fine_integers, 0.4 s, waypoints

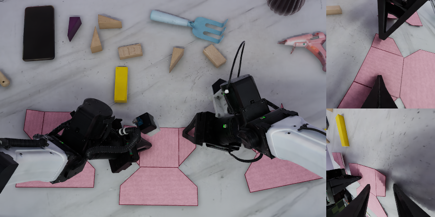R 272 -94 28, 17 56 -81, -2 -82 -57, 48. L 250 20 14, 18 -75 -64, -95 -29 8, 0. Camera -3 -1 850, 38 -2 -92, -1 -100 2
27167,-9394,2848,-25305,931,-2123,4783,25004,2044,1447,19778,-14090,8558,0

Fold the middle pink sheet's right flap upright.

27186,-6894,3348,-25328,1008,-2041,4836,24695,2444,301,20176,-14155,8203,0
